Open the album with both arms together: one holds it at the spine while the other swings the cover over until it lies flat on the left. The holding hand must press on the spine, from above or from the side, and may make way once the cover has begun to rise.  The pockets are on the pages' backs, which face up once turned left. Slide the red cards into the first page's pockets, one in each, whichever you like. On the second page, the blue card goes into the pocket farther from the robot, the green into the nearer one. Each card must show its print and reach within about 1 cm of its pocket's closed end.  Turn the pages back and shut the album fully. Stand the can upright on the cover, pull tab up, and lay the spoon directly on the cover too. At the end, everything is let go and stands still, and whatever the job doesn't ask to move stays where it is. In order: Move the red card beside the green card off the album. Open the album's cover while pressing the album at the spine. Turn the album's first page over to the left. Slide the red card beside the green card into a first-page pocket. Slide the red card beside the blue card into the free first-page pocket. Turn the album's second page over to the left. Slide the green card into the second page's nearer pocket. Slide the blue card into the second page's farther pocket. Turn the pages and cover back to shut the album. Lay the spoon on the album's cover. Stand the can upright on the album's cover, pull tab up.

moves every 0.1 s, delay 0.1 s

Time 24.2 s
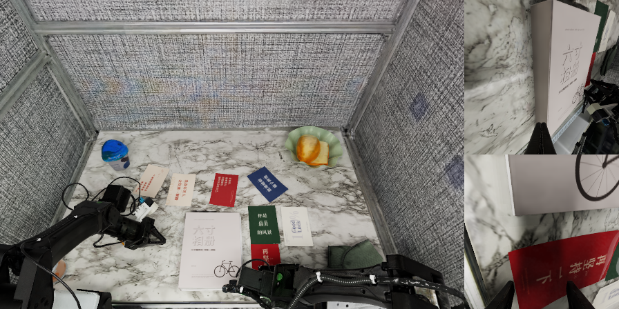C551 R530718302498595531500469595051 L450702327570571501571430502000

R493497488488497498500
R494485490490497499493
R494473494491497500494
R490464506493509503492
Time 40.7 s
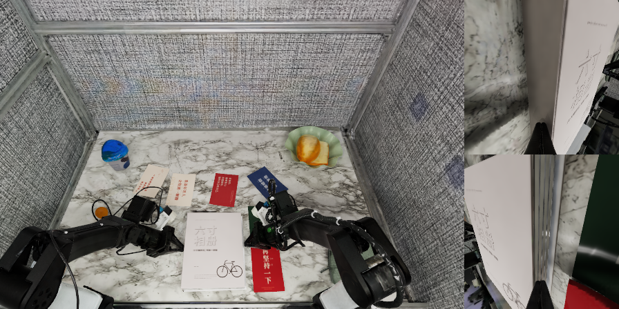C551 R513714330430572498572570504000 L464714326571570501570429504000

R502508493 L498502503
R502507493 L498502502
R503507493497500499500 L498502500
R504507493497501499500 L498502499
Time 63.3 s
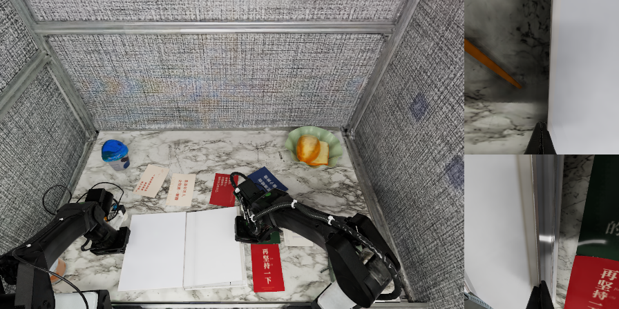C551 R509705330464593497593536503000 L417713323516599500598484507000

R494485494499497520500
R503496491498498509500 L498500501
R510505492 L495500501
R515509491498500496500 L495500501
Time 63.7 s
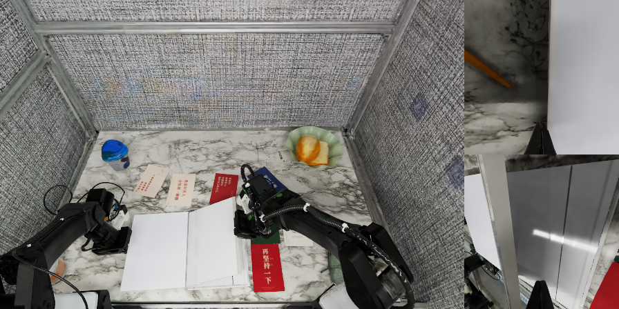C551 R503698331442582497581558506000 L419713323519598500598481507000

R517511492498501495500 L495500501
R518511492498501494500 L495501501
R516510494498502494500 L495500501
R512506496499501495500 L496500501
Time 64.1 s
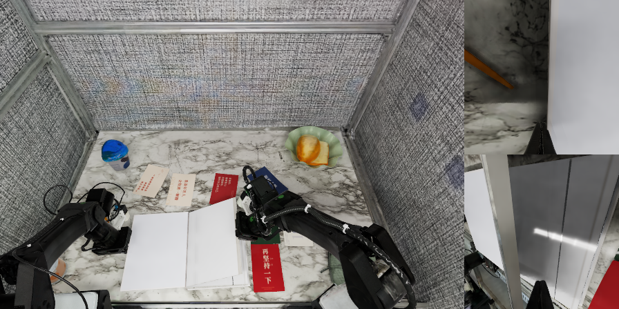C551 R504699330442581496581558506000 L419713323519598500598481507000

R509505497499501496500 L496500500
R506504498499501497500 L496500501
R503503499 L497500501
L498500501
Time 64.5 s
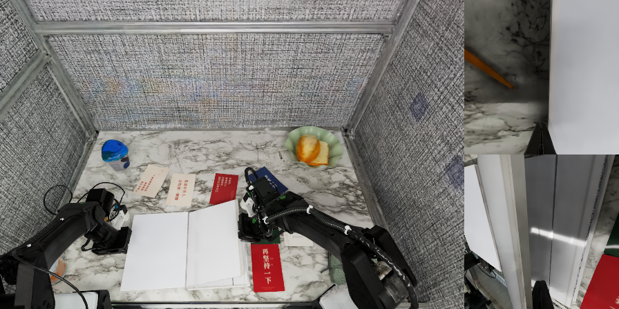C551 R506700329445583495583555505000 L419713323518598500598482507000

hold
hold
hold
hold
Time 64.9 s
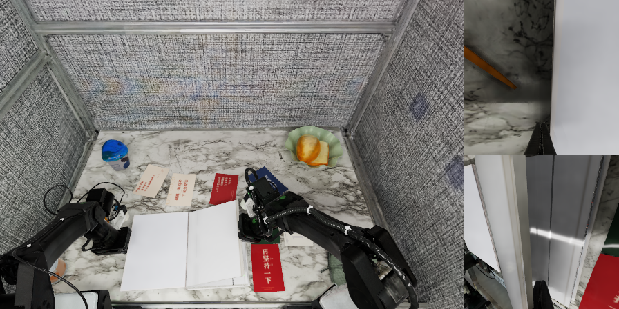C551 R507700329445584495584555505000 L418713323517598500598483506000

R496486501500500504500
R492473502499499509500 L500500500
R483460501499499511500 L493494499
R474451502500499512500 L486488499
R465449500500499511500 L492467501500500498514
R461451497499499510500 L503449502501501495506
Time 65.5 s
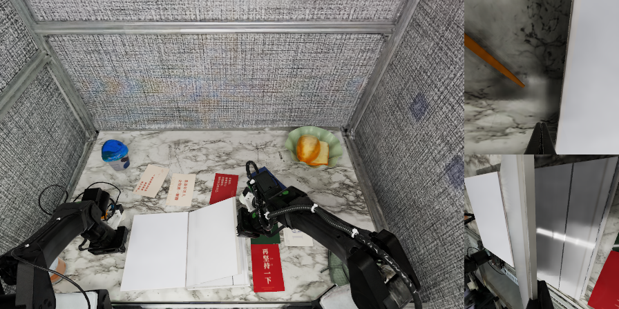C551 R503691330440580496580560505000 L415711324517598500598483508001

R454455495498500511500 L523434501501502486508
R448458496497501511500 L538430497500501477500
R441465496496501511500 L556436491498502466517
R434469500497501512500 L568441489497502458513
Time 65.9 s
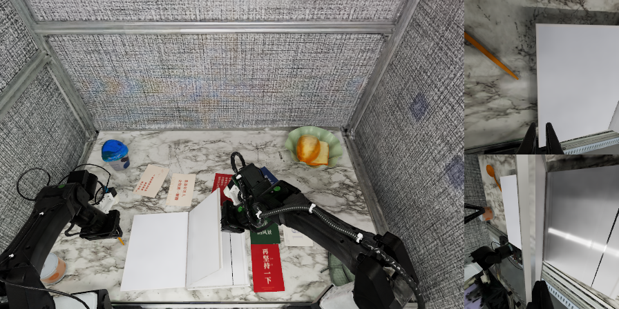C551 R490678327433574495574567506000 L419692329527596507596472507013

R433477502498502512500 L577448489497502452520
R433480504499502511500 L581450493498501449514
R436485506500503509500 L573456496500500452515
R439488508501503507500 L564461499500499457508
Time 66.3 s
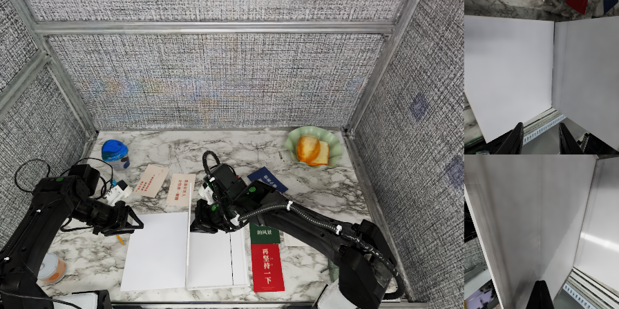C551 R472673325428569491569572505000 L438678328563578505577437505037

R451492508502504505500 L542473499500499469505
R462494508502503504500 L526481500500499480500
R476494509502503504500 L503494500500499487500
R484494509502503504500 L487504497500500490500
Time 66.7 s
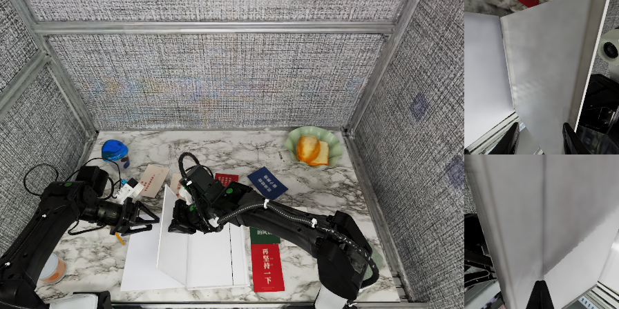C551 R460673325427568492568574503000 L450672328581559506559419505044

R497495508502504502500 L474516495500501491500
R508497508502504499500 L469525492500503491500
R527500508502507494500 L471532488500505492500
R544502505501509491500 L473535487502505494500
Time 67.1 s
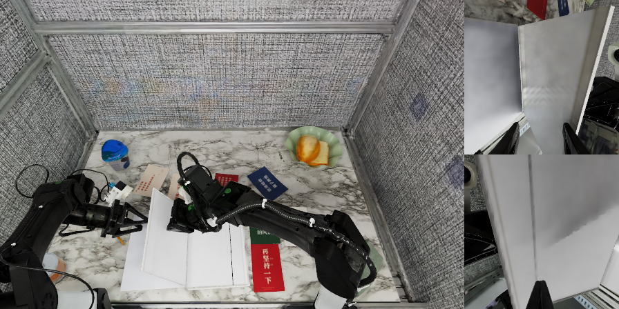C551 R460674325427568494568573502000 L439678329583555508554416509044

R557502507501511488500 L479536488503505495500
R561502507501511487500 L483536489503505497500
R561506506501510485500 L490532490503505498500
R562511504500510484500 L493528493503504499500
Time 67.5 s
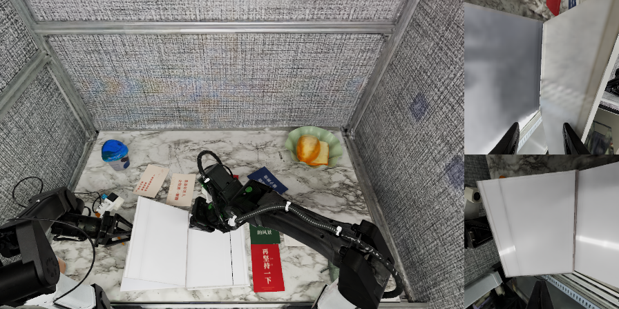C551 R476674327435576501575565493000 L431690327586551507551414508044

R556512502500509485500 L493525495503503499500
R550510502500507486500 L491524496
R537507501500505489500 L492521495
R529506502500503491500 L494516494
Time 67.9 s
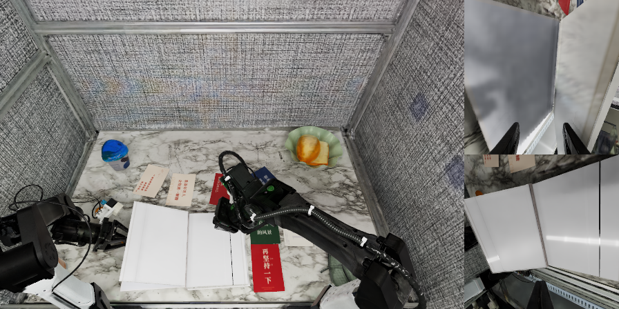C551 R493676328446584507582555485000 L427698327585552507551414505044

R518505500501502494500 L488508493
R510503500501501496500 L480502493
R505501500 L479492493498501498500
R502500501 L484481493498502497500
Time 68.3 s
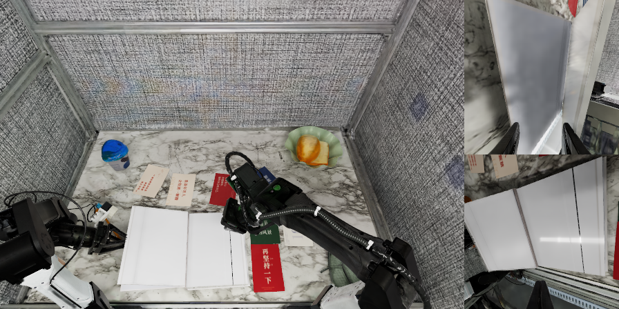C551 R498677328451587507585550482000 L421702327585553509552415504044

R501499502 L495481491497503496500
R501499502 L503486490496503495500
L507491490495502495500
L507492492496501495500
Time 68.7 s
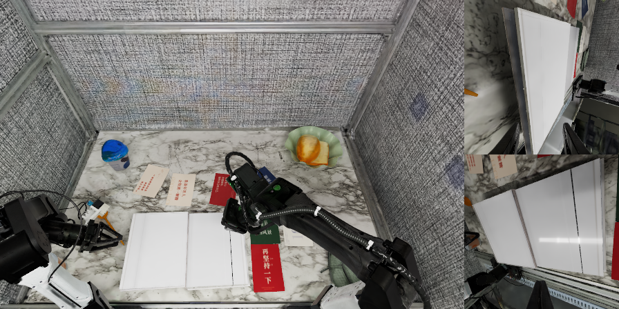C551 R499678329452587508585549483000 L417699326584553508553415502044

L506493494496501496500
L506493495496500496500
L505494496497500496500
L504496497498500497500
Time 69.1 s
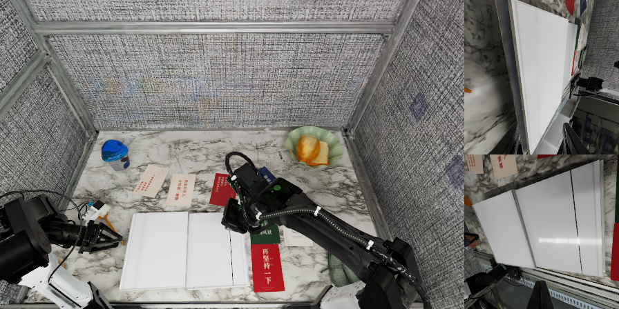C551 R499678329452587508586549483000 L417698325585552506552415503044

L503498499
hold
hold
hold
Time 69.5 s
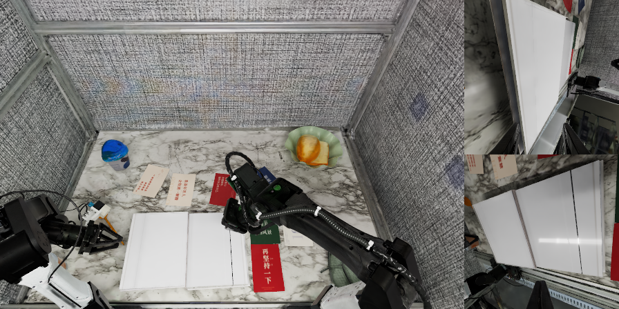C551 R499677329452587508586549483000 L418697324586551505550414504044

hold
hold
hold
hold
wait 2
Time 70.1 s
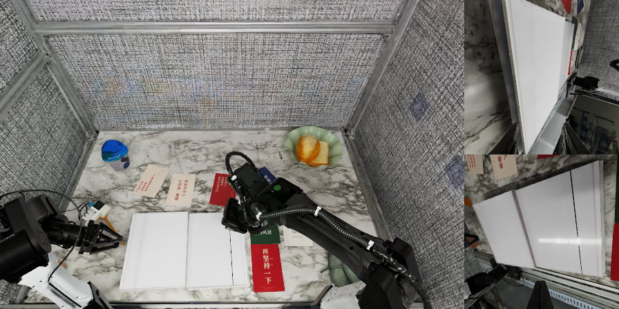C551 R499677329452587508586549483000 L418697325586550506550413504044

R503502495502493498514 L514499501500500502500
R508506491504487496506 L529497501500500505500
R516512482508475491505 L556495503500501509491
R523519475510465487500 L573493508502499513491
R528524470512458483506 L582495513502496513489
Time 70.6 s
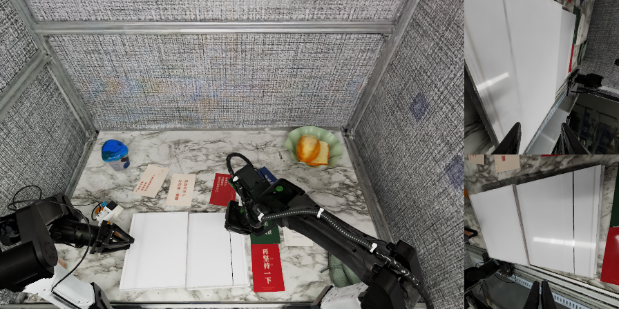C551 R501678327454588507588547497005 L431696323584555499555416502038

R530526468513455481505 L583497520501492512493
R530525467513453481506 L583499527500488512490
R531524467514452480500 L588499532500486512493
R532524469514453480506 L593499533503486514491
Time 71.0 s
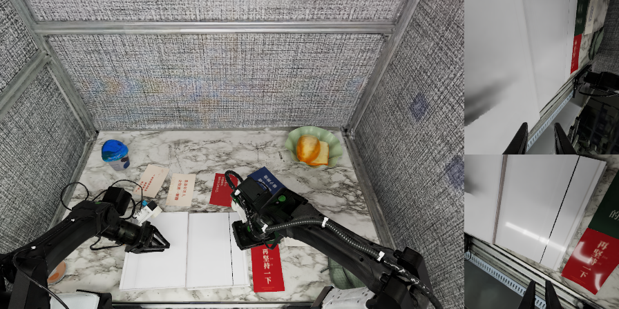C551 R509684318466594503587530540012 L458696320575566491566425497025

R532524469514453480500 L593496539506484513494
R533525471514453480506 L593494546508483511490
R533526473514454480500 L594494546510484510493
R533529474514454479506 L594499540510486509493
